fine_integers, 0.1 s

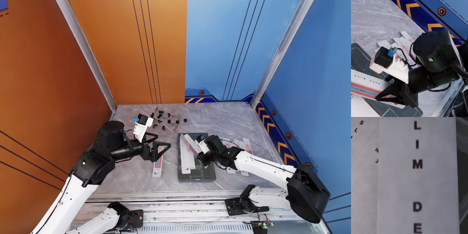R 249 -120 90, 47 38 -80, 48 -87 -13, 30. L 187 74 376, 37 -86 -36, -75 -50 43, 95. Camera -123 35 847, 67 -4 -74, -10 -99 -3
24891,-11976,8956,-26689,-6336,-8237,2957,18659,7444,37618,19499,-6967,9750,9529

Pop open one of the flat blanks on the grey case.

24774,-11490,9657,-26474,-6618,-8189,2632,18665,7435,37622,19490,-6964,9766,9526
